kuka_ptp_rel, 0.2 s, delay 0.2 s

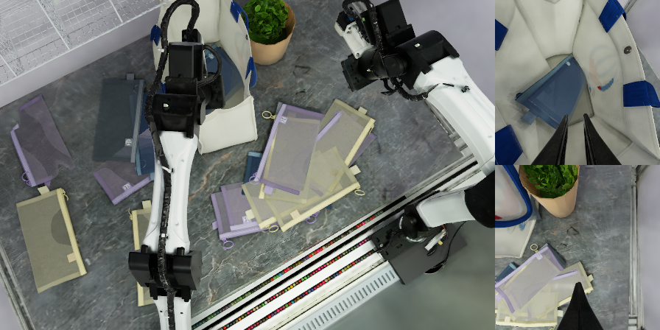R joints -3 86 78 -56 -2 -4, 362 -322 194, 44 0 -90, 0 -100 0, 0. L joints -34 134 143 -62 4 -8, 478 -31 210, 44 -39 -81, -50 -86 14, 22. Camera 102 87 1010, 22 -13 -97, -51 -86 0

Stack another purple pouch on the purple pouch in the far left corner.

L: PTP_REL {A1 -0.16, A2 -2.45, A3 0.41, A4 -0.13, A5 -0.54, A6 -0.49}
L: GRIP(22.5)
